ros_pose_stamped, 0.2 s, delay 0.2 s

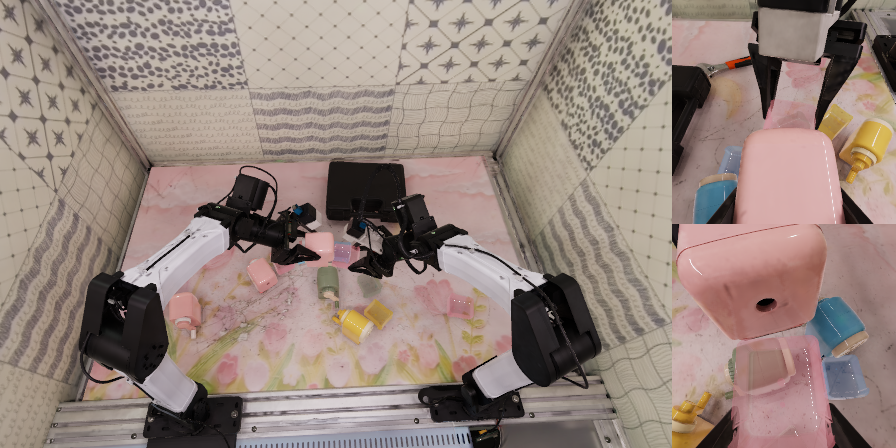R 299 -61 146, 16 75 -64, 97 -24 -4, 54. L 309 35 194, -1 -84 -54, -100 0 2, 54. Camera -100 9 906, 55 -3 -84, -5 -100 0
right_pose: {position: {x: 0.2991, y: -0.0611, z: 0.1459}, orientation: {x: -0.719, y: -0.550, z: -0.323, w: 0.274}}
right_gripper: {position: 0.0543}
left_pose: {position: {x: 0.3088, y: 0.0349, z: 0.1941}, orientation: {x: 0.624, y: -0.618, z: 0.331, w: 0.344}}
left_gripper: {position: 0.0542}

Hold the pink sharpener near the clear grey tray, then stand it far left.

right_pose: {position: {x: 0.3010, y: -0.0539, z: 0.1606}, orientation: {x: -0.727, y: -0.541, z: -0.326, w: 0.270}}
right_gripper: {position: 0.0348}
left_pose: {position: {x: 0.3090, y: 0.0346, z: 0.1950}, orientation: {x: 0.622, y: -0.619, z: 0.334, w: 0.344}}
left_gripper: {position: 0.0360}
